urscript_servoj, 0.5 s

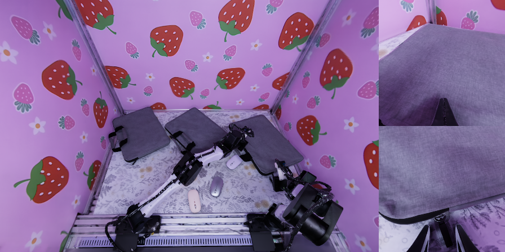R joints -46 69 12 -5 -31 -43, 211 -402 14, 66 5 -75, 9 -100 1, 33. L joints -53 165 139 4 0 0, 456 -286 49, 57 -73 -38, -79 -61 0, 0. Camera -123 63 879, 64 0 -77, -1 -100 -1
servoj([-0.8107, 1.2039, 0.2178, -0.0803, -0.5416, -0.7583]) # right
rq_move(164) # right
servoj([-0.9166, 2.8869, 2.4305, 0.0738, 0.0003, -0.0036]) # left
rq_move(255) # left

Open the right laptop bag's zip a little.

servoj([-0.7514, 1.1986, 0.2518, -0.1054, -0.5087, -0.7054]) # right
rq_move(179) # right
servoj([-0.9186, 2.8967, 2.4255, 0.0641, 0.0019, -0.0067]) # left
rq_move(254) # left
